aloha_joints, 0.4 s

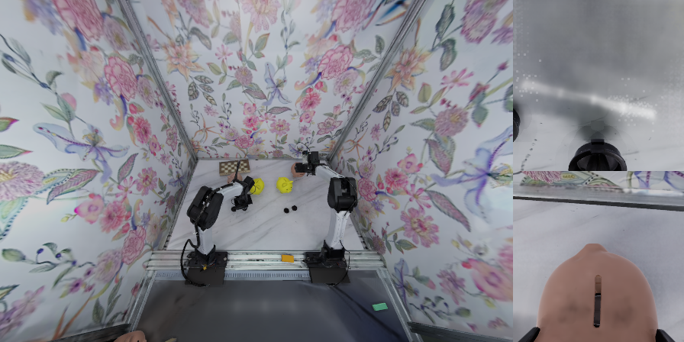R joints 1 124 93 -18 -6 -1, 567 -268 102, 67 12 -74, 10 -99 -6, 77. L joints -31 108 68 -50 2 -48, 286 132 33, 0 -4 -100, 29 -95 4, 1. Camera -133 55 885, 65 0 -76, 0 -100 0
[-0.539, 1.880, 1.194, -0.864, 0.033, -0.829, 0.01, 0.025, 2.159, 1.624, -0.307, -0.097, -0.014, 0.82]

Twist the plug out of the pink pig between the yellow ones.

[-0.530, 1.912, 1.183, -0.859, 0.001, -0.830, 0.00, 0.006, 2.165, 1.588, -0.240, -0.016, -0.015, 0.39]
